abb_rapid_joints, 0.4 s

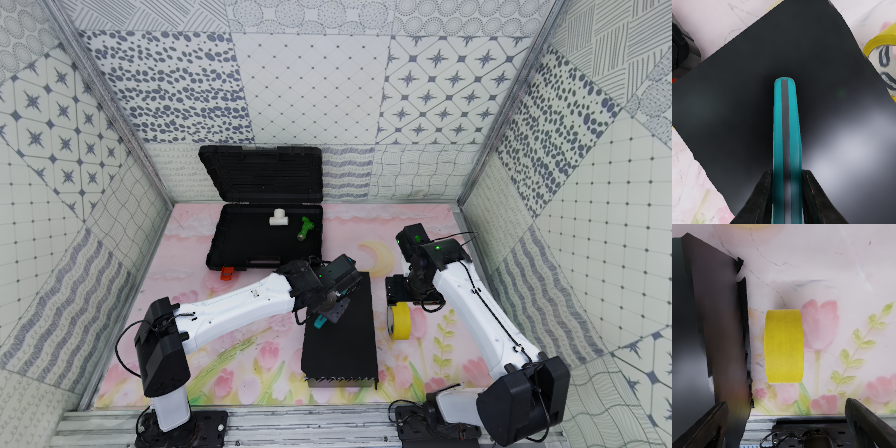R joints 14 78 73 -78 2 15, 242 -243 181, 12 0 -99, -1 -100 0, 79. L joints -60 107 94 -57 -11 -23, 247 -52 154, 30 -20 -93, -58 -82 -1, 19. Camera -89 -39 894, 63 -3 -78, -3 -100 2
T_ROB_R: MoveAbsJ [14.3,77.9,73.4,-77.9,2.0,15.5], vmax, fine, tool0;
T_ROB_R: g_MoveTo 79.1;
T_ROB_L: MoveAbsJ [-60.4,106.9,93.8,-57.2,-11.0,-22.6], vmax, fine, tool0;
T_ROB_L: g_MoveTo 19.1;

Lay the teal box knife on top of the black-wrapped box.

T_ROB_R: g_MoveTo 80.0;
T_ROB_L: MoveAbsJ [-63.6,106.4,92.8,-53.7,-14.7,-27.8], vmax, fine, tool0;
T_ROB_L: g_MoveTo 7.2;
